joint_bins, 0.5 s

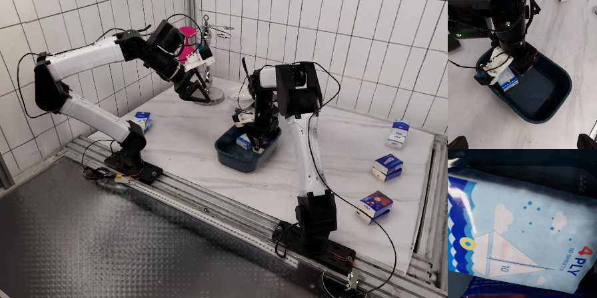R joints 43 131 106 -65 0 -43, 320 -3 25, 0 -2 -100, 100 -5 0, 63. L joints -39 44 55 -52 8 7, 176 135 247, 49 -58 -65, -76 -65 0, 88. Camera -589 -391 718, 69 41 -59, 52 -86 1

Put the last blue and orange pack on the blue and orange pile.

128 125 183 70 128 128 161 128 128 128 128 128 128 254
